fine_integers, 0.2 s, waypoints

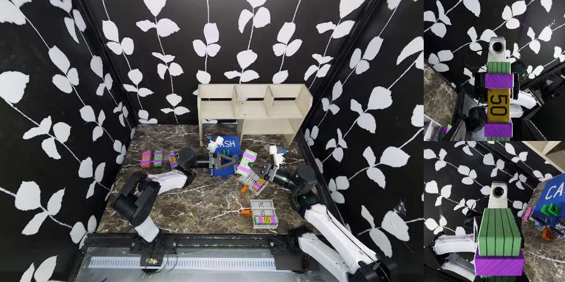R 234 -103 294, 43 90 6, 49 -18 -85, 26. L 254 -31 286, -9 -98 16, -49 18 85, 56. Camera -134 55 883, 64 0 -77, 1 -100 1
23359,-10268,29417,-15654,-795,-7919,2574,25439,-3097,28577,13559,-4302,3616,5590

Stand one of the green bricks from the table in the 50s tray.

23355,-10271,29285,-15703,-784,-7868,1038,25439,-3097,28577,13559,-4302,3616,5644
